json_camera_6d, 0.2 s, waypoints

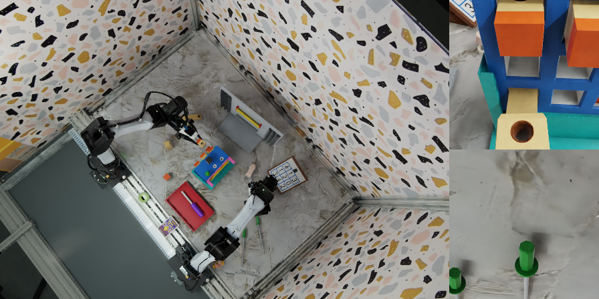R 144 286 1404, 7 55 83, 98 -18 4, 35. L -117 -40 1379, 72 62 31, -62 77 -12, 25. Camera 1508, 0 -16 -99
{"right": {"position": [0.144, 0.286, 1.404], "rotation": [-0.171, -0.816, 0.552, 0.983, -0.181, 0.037], "gripper": 0.035}, "left": {"position": [-0.117, -0.040, 1.379], "rotation": [0.316, 0.105, -0.943, -0.621, 0.775, -0.122], "gripper": 0.025}}

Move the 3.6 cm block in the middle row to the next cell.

{"right": {"position": [0.143, 0.286, 1.403], "rotation": [-0.171, -0.816, 0.552, 0.983, -0.181, 0.037], "gripper": 0.036}, "left": {"position": [-0.099, -0.033, 1.383], "rotation": [0.336, 0.108, -0.936, -0.609, 0.782, -0.129], "gripper": 0.000}}
